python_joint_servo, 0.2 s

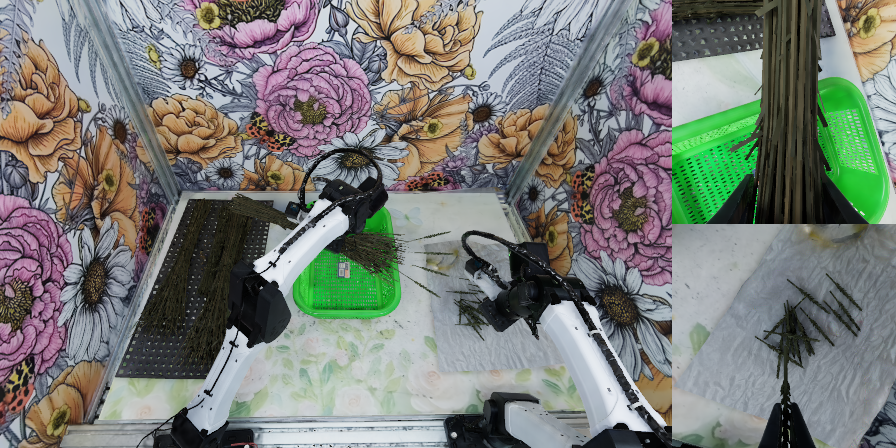R joints -6 59 50 -60 -2 -36, 220 -324 144, 36 -1 -93, 47 -86 19, 7. L joints -43 136 144 -88 -34 -111, 421 48 186, 49 32 -81, 85 -38 36, 46. Camera -134 60 865, 65 -5 -76, -6 -100 2
right.servo_j([-0.112, 1.035, 0.876, -1.043, -0.029, -0.635])
right.gripper.move(0.007)
left.servo_j([-0.742, 2.381, 2.512, -1.535, -0.598, -1.936])
left.gripper.move(0.046)

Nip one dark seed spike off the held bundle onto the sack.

right.servo_j([-0.155, 1.073, 0.920, -1.002, -0.092, -0.758])
right.gripper.move(0.038)
left.servo_j([-0.734, 2.385, 2.526, -1.550, -0.580, -1.935])
left.gripper.move(0.003)
